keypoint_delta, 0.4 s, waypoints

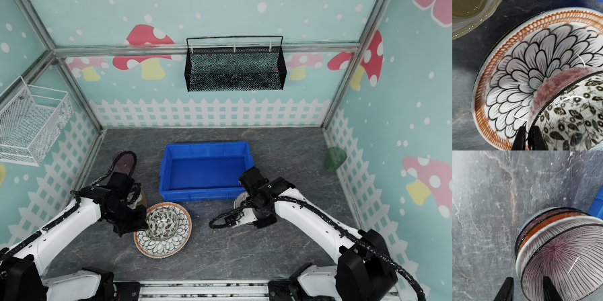R 104 770 343, -5 98 19, -34 -20 92, 29. L -280 797 317, 31 95 5, 93 -31 17, 4. Camera 884, 0 77 64, 100 0 0

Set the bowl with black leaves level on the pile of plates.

R501510498502498501504501493 L501508501495501496503498497
